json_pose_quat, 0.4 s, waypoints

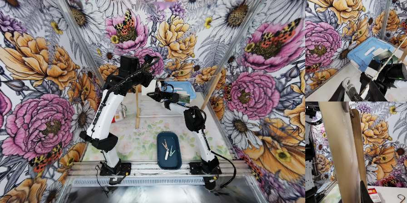R 413 84 321, -20 92 34, 97 24 -9, 14. L 413 67 469, 75 -54 -38, -63 -76 -15, 39. Camera -67 58 795, 65 -1 -76, -1 -100 0
{"right": {"position": [0.413, 0.084, 0.321], "rotation": [0.661, -0.383, -0.428, -0.483], "gripper": 0.014}, "left": {"position": [0.413, 0.067, 0.469], "rotation": [0.127, 0.766, -0.323, 0.540], "gripper": 0.039}}

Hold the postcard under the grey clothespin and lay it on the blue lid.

{"right": {"gripper": 0.000}, "left": {"rotation": [0.127, 0.767, -0.323, 0.540]}}
